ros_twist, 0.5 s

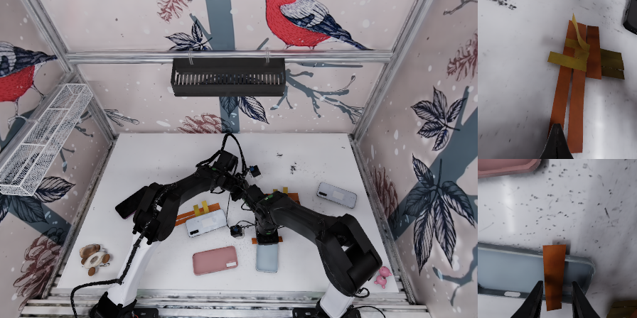R 246 -129 38, 4 2 -100, 100 8 4, 32. L 431 -91 16, 1 -73 -69, -96 -19 19, 0. Camera -103 -53 912, 62 1 -78, 0 -100 -1

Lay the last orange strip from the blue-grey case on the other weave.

right_twist: {linear: {x: -0.001, y: -0.001, z: -0.018}, angular: {x: -0.03, y: 0.05, z: 0.00}}
right_gripper: {position: 0.033}
left_twist: {linear: {x: 0.000, y: 0.000, z: 0.000}, angular: {x: 0.00, y: 0.00, z: 0.00}}
left_gripper: {position: 0.000}
